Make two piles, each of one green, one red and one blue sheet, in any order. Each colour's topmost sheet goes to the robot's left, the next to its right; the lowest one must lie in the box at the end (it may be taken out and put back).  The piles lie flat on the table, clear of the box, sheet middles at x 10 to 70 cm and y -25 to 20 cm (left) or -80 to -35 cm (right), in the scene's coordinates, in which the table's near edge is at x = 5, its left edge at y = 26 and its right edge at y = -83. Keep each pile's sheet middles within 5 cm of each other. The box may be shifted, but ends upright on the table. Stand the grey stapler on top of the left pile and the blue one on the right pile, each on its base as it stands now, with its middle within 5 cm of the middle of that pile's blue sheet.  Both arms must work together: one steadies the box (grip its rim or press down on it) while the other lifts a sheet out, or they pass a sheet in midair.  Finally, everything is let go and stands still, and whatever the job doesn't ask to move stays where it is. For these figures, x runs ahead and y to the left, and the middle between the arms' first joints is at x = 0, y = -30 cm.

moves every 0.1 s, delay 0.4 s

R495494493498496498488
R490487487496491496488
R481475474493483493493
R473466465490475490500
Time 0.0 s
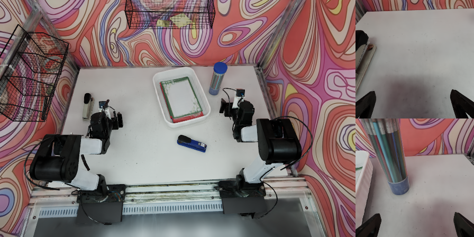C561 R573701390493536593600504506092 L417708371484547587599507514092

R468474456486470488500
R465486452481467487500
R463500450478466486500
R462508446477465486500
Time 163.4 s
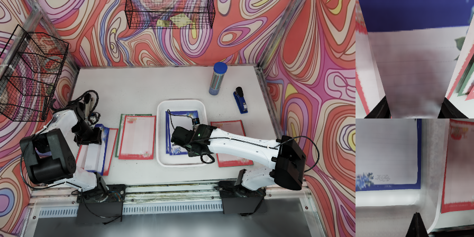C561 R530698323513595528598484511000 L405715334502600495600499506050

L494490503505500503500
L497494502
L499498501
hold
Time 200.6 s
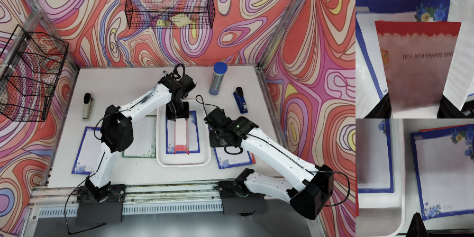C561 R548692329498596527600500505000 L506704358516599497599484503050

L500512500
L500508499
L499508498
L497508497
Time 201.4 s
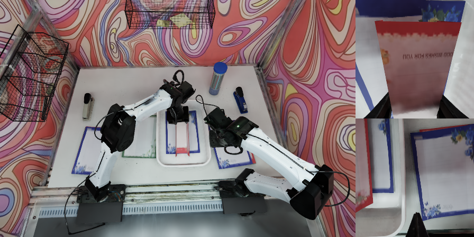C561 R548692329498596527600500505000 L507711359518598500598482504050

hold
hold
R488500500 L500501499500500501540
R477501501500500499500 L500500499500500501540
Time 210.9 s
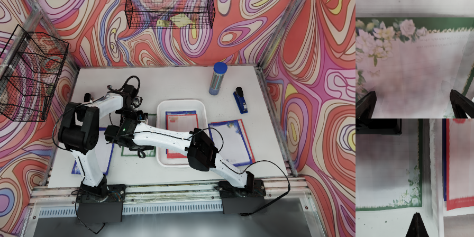C561 R472703329512595527599487501000 L452722361519598499598481500090

L493505495
L493505495
L493505496
L493505496
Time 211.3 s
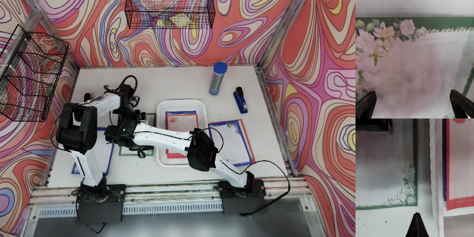C561 R472703329512595527599487501000 L450722362519598500598481500090

L493505496
L493505496
L493505496
L493505496
L493505496
L493505496
R500514502500499501500 L494505496
R500527504 L496505495
R500542506500498502500 L497505496
R496544509501498505500 L498505496
R493538509502498507500 L498505496
R490529508502499508500 L498505496
R489519506502499507500 L497505496
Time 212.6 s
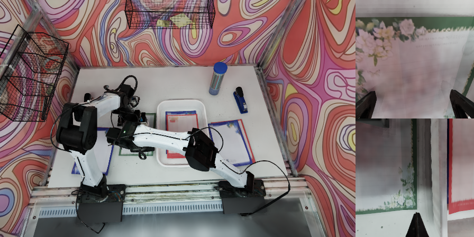C561 R473711329515595526599484502000 L450722362519598500598481499090

R491515504502499505500 L497505496
R495514503501499503500 L497505496
R500517501 L497505496
R502516500 L497505496
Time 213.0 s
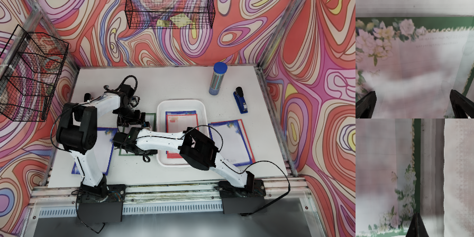C561 R473722331512596527599487502000 L450722362519598500598481499090

R503515500 L497505496
R504514500 L497505496
R504514499 L497505496
R504514499 L497505496
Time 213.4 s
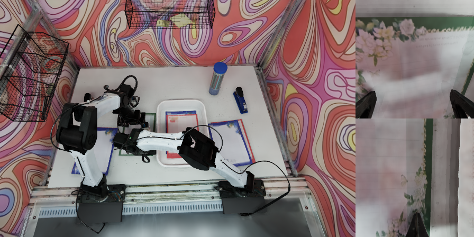C561 R471724331508596528600491502000 L450722362519598500598481499090

R504514500 L497505496
R504514499 L497505496
R504514499 L497505496
R504514499 L497505496
R504514499 L497505496
R504514499 L497505496
R504514499 L497505496
R504514499 L497505496
R504514499 L497505496
R504514499 L497505496
R504514499 L503505496
R504514499 L509506495
R504514499 L519505496
R504514499 L529504496
R504514498 L537503496498498499500
R504514498 L538502497497497499500
R504514498 L526502497497496499500
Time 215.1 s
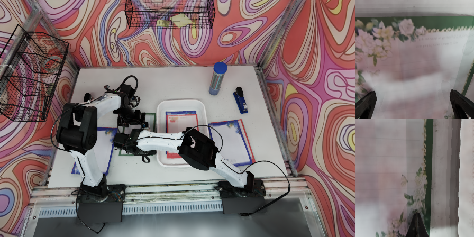C561 R471724332508595529600491503000 L451722362517599501599483499090

R504514497 L515502496496496499500
R505514497497499498500 L505502496497496499500
R505514496497500498500 L503502496496496499500
R505514496497500498500 L502502497496496499500
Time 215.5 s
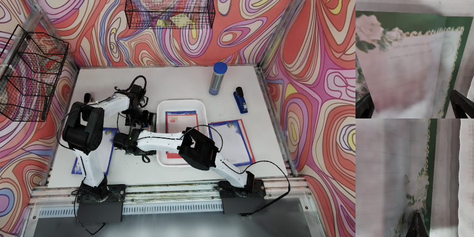C561 R471724332508595530600491502000 L462722362516599502599484496090

R505514496497500498500 L502502496496497499500
R505514496497500498500 L502502496497498499500
R505514497498500498500 L502502496497499499500
R505514496497500498500 L501502496
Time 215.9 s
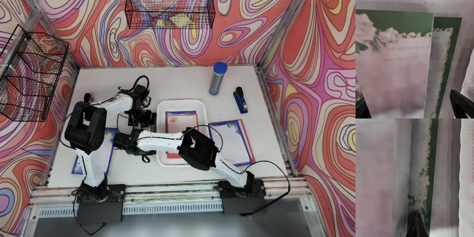C561 R471724332508595530600491503000 L463722362517599502599484498090

R505514496497500498500 L501502496
R505514496497500498500 L500502496
R505514496497500498500 L500502496
R505514496497500498500 L500502496
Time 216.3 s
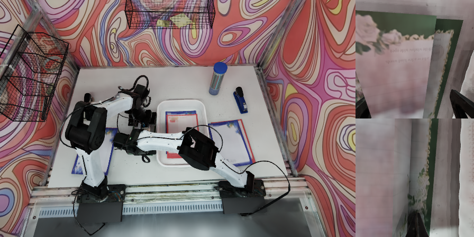C561 R471724332508595530600491503000 L463722362517599501599483500090

R505514497497500498500 L498502496498500500460
R505514496498500498500 L496502496498500500460
R505514496497500498500 L494501496499500500473
R504514497 L494499496500501500490
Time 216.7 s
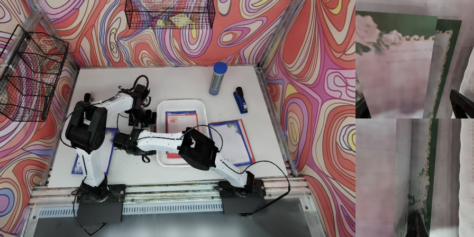C561 R471724332508595530600491503000 L463722362517599501599483500090

R504514497 L492500496500501500491
R504514497 L490500496500501500491
R505503496497500498500 L491500496
R505493496497500498500 L492500496
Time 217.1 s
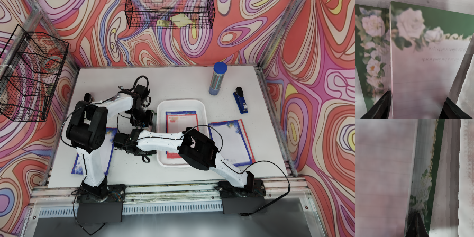C561 R471724332508595530600491503000 L463723362518598500598482501054

R504470496 L493488496
R504447497 L493476496
R514428498 L494454497
R527419498499499501500 L497434502503502501493
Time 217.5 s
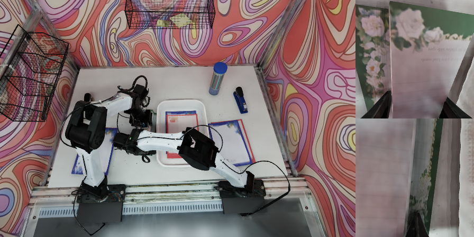C561 R471724332508595530600491503000 L462723362518598500598482502054

R554427496 L514415506506501500494
R572433496500498503500 L528404506508500500495
R587453495500498503500 L551419500508498501495
R586468497501497505500 L566439491505497502505
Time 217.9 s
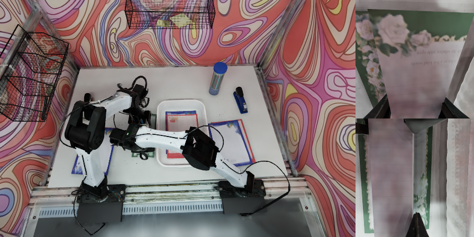C561 R472711332509596527599490503000 L462718359518598492598483503051

R581482498501496507500 L574466488503494503500
R577488499502495508500 L575486492502491504500
R575490500502495509500 L563506498502490505500
R575490500503494509500 L552513503504490503500
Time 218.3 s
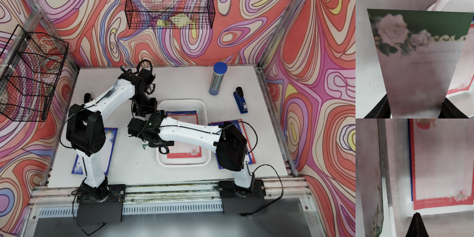C561 R499695331509596526599490502000 L479694361521598498598479501051

R569491499503494508500 L527521508507492502500
R562493498503493506500 L509526514509493501500
R544495499502492504500 L501522518510496500500
R530497499501491503500 L501517520511498498500
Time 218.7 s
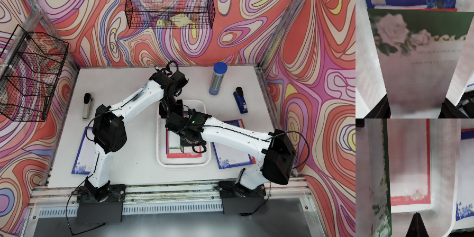C561 R529694331505597525600494502000 L505698355518598492598482504051

R513498498501491502500 L504509522512499497500
R503499497501493502500 L503508521512499497500
R498498498501494502500 L502500520511500498500
R498497499501497502500 L501495519511500498500
